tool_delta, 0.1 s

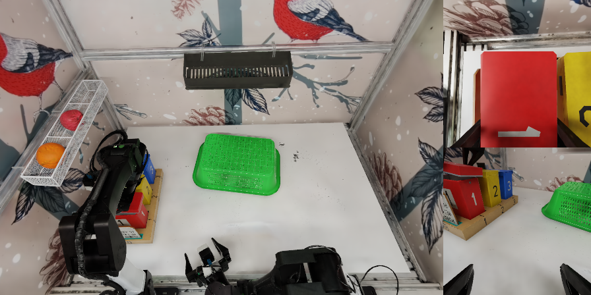R -88 806 238, -49 16 86, 87 0 50, 90. L -358 725 370, -50 86 -10, 0 11 99, 68. Camera 894, -2 78 63, 100 3 0

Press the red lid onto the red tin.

R500500500500500500501 L499493501500498497459
